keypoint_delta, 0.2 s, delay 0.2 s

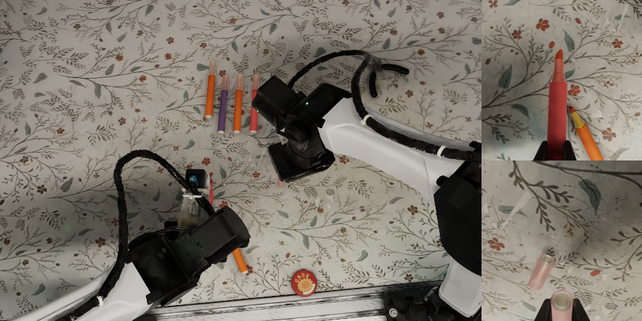R 98 799 228, -3 100 -5, 94 5 35, 14. L -68 779 124, 10 87 48, 100 -7 -7, 14. Camera 849, -1 96 30, 100 1 0

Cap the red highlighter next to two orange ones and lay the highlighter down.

R527488504419462581391477556 L463463605575486438611493456
